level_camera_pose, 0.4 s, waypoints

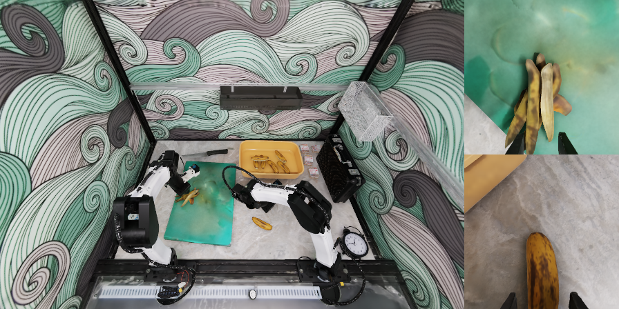R 194 841 436, 61 67 43, 58 0 -82, 40. L -220 795 455, 18 97 18, 71 0 -70, 26. Camera 892, 0 76 65, 100 0 0
R549710359561567543558500418040 L445699364518597518571500430026

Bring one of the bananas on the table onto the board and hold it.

R548715359562566543558499419040 L445699364518597518571500430025
